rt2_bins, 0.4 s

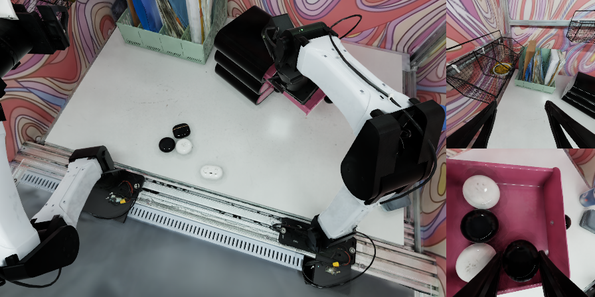R 351 -157 153, 39 -31 -87, -53 -85 7, 50. L 198 362 387, 93 23 -27, 24 -97 0, 72. Camera -96 -66 696, 38 10 -92, 28 -96 0

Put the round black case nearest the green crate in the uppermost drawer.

0 127 127 128 127 130 128 185 128 128 128 128 128 128 63
